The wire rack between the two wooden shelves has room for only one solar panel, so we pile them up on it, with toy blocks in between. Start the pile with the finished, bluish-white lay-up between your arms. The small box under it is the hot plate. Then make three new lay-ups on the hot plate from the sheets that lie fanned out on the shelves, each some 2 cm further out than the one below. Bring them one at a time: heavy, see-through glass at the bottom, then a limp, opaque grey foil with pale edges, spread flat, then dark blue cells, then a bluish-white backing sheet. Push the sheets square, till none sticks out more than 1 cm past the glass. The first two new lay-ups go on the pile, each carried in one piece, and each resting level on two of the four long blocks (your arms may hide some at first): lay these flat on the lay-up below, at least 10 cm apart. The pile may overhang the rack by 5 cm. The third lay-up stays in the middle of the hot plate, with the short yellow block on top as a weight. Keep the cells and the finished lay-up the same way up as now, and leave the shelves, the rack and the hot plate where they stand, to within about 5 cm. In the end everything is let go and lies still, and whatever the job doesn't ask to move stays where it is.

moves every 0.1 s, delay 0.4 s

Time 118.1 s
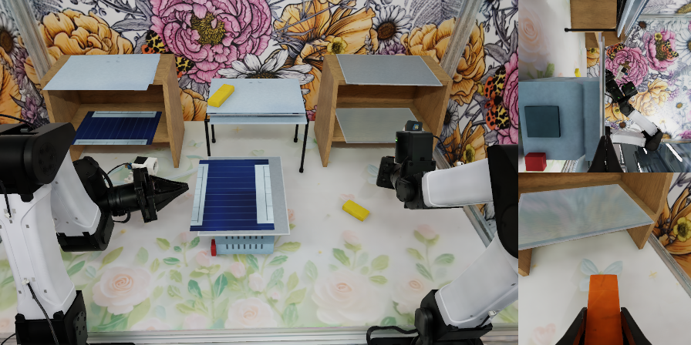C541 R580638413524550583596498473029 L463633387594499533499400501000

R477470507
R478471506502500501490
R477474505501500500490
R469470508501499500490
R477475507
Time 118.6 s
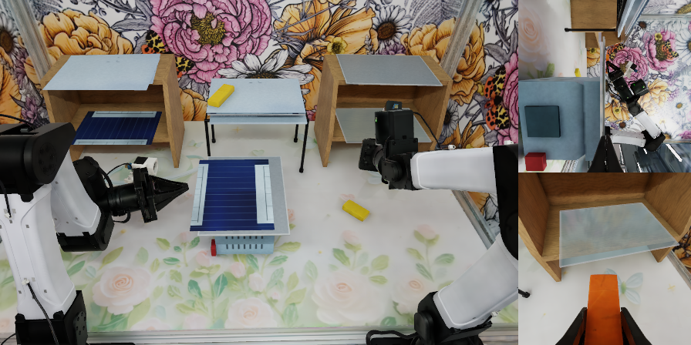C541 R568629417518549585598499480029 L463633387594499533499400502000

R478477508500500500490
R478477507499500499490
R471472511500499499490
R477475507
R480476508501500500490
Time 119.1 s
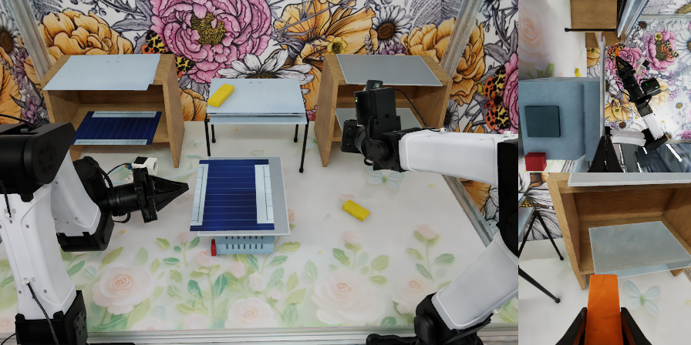C541 R557620420512548587599500486028 L463633387594499533499400502000

R480476510500500500490
R474471515500499500490
R479475511
R479477511501499500490
R478480514500499500490
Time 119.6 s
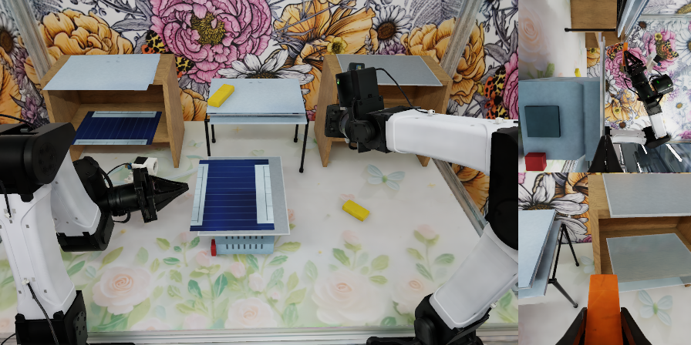C541 R547613424508548588600499491028 L463633387594499533499400502000

R472477520500498500490
R478480515
R478485516499498500490
R476491519498497500490
R469492527498496500490
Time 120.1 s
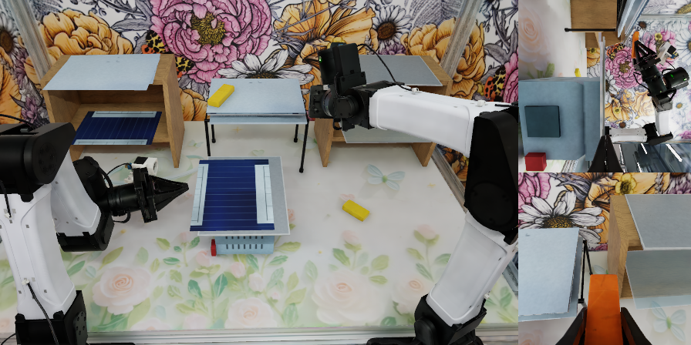C541 R536605432504547588600500496028 L463633387594499533499400501000

R475496517498496500490
R476503515497496500490 L505499500
R478507515497496500490 L510499500
R476507519498497500490 L513499500
R477509517498497500490 L512499500
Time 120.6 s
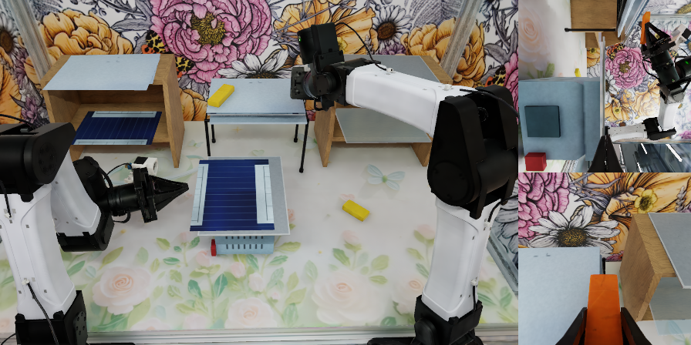C541 R526601442500547588600501500028 L463633387594499533499400501000

R484505508499497499490 L506500502
R489503503 L505500503499498499500
R492501500 L506500502
R492503501 L508500501
R492507501 L507500501
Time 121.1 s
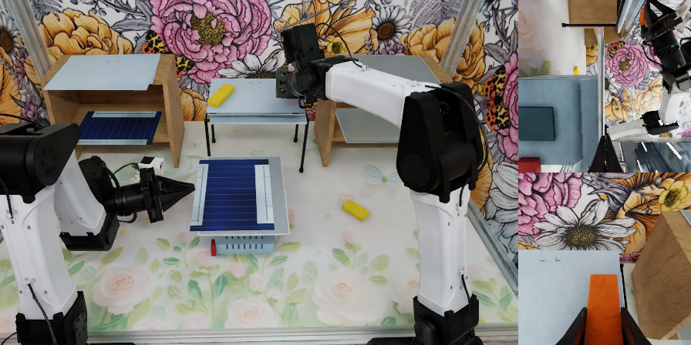C541 R520606449497550586600501503028 L466633386595499532499400501000

R492511501 L506500502
R492513501499499500490 L505500502500498499500
R492512501 L506500502
R492510501 L506500502
R493507500 L504500501
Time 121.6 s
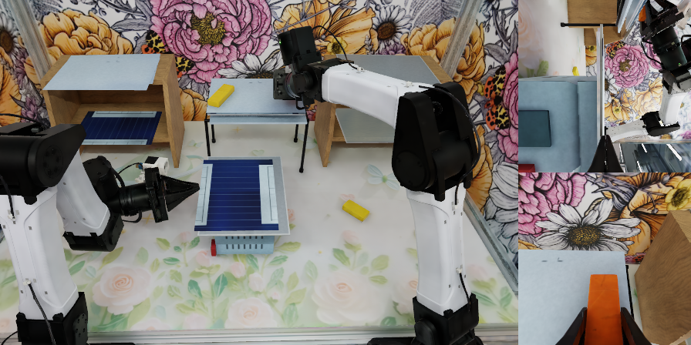C541 R518608451496550586600501504028 L469632387595499532499400501000

R494505499 L502500501
R494504498
R495503498
R495503498
R495503498
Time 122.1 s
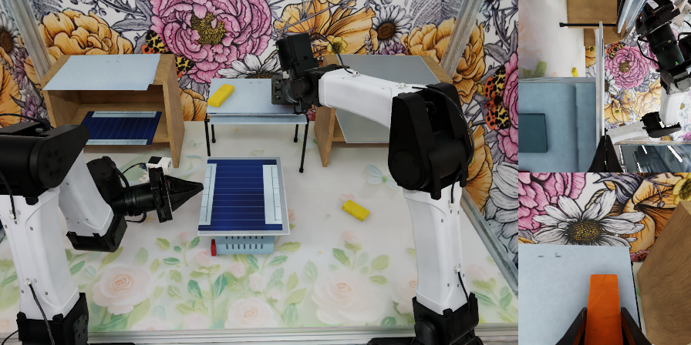C541 R517611452495551586600501505028 L471632387594499533499400501000

R495502498
R497501499
hold
hold
R502500500
